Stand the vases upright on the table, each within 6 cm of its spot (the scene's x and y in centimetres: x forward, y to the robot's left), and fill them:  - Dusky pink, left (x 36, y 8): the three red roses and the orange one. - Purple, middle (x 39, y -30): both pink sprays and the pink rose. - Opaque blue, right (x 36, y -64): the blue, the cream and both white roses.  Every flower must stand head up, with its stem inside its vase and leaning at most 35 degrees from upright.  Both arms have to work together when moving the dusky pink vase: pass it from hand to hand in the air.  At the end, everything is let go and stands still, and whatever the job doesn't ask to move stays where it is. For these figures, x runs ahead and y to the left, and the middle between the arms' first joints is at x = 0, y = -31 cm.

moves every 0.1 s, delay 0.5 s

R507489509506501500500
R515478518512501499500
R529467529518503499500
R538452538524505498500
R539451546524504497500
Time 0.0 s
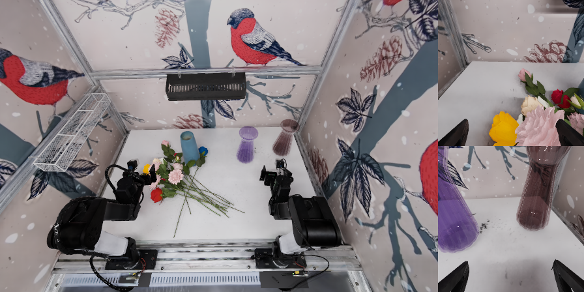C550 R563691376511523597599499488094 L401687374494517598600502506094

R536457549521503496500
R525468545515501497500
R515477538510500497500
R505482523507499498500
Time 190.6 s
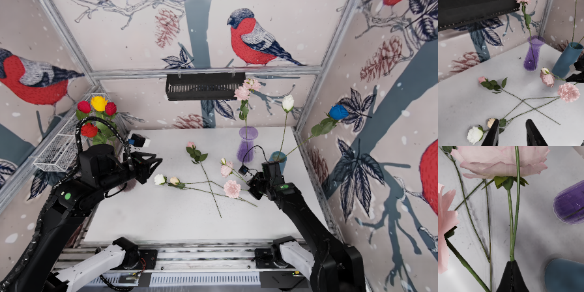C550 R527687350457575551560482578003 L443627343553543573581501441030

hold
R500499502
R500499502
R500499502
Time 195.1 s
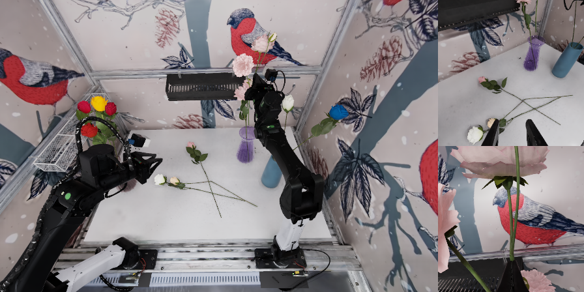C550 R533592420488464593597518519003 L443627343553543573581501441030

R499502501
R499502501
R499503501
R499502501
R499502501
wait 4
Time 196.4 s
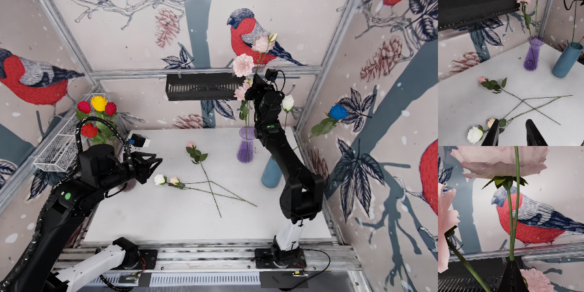C550 R533592420489465593597518519003 L443627343553543573581501441030

R503522483506500502498
R504517479508499503498
R507517474510499503498
R508520471511500503498
R509523470511500503498
R508525471511500503498
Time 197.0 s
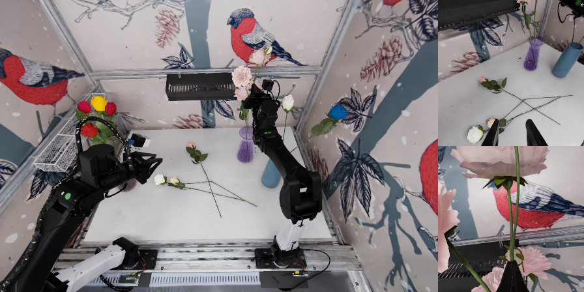C550 R532606421488470595597518518003 L443627343553543573581501441030

R507527473511500503498
R506530475510500503498
R504534481508500502498
R503541487505499501498
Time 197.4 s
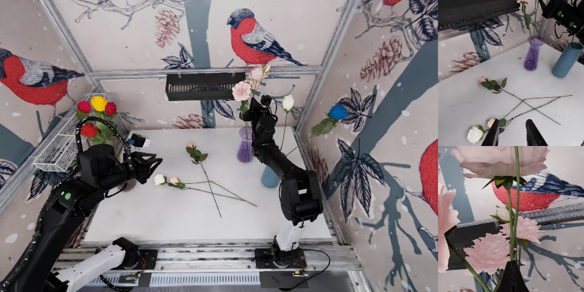C550 R533622418489471595597519517003 L443627343553543573581501441030

R502541492502500501498
R502538493500499500498
R501521493
R501508492
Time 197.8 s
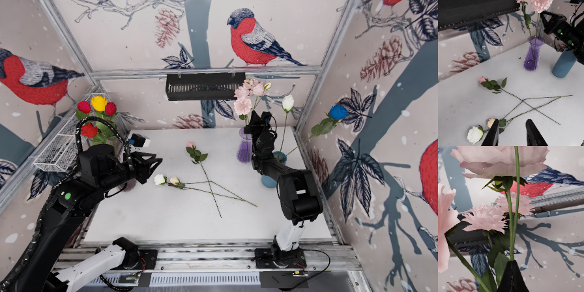C550 R535635413489468594597519518003 L443627343553543573581501441030

R500507493
R499507494
R499507494
R499507494
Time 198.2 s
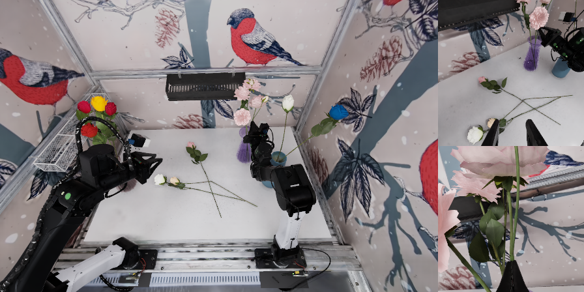C550 R535648412490469595597519517003 L443627343553543573581501441030

R499506496
R499505498
R499504500
R499504500
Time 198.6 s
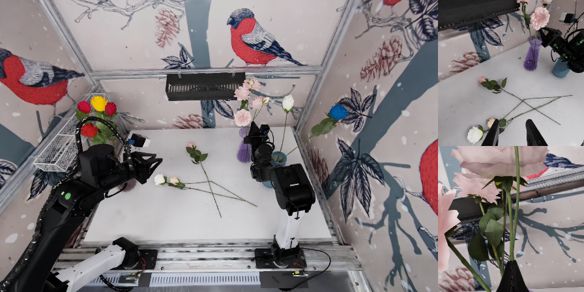C550 R536648412490468594597519517003 L443627343553543573581501441030

R500504501
R500504501
R500503501
R500503501
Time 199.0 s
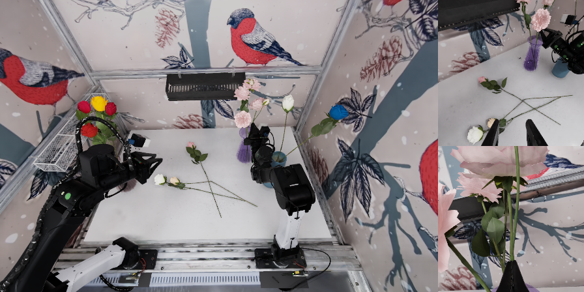C550 R536649410489467594596519518003 L443627343553543573581501441030

R500503501
R500503501
R500503501
R500503501
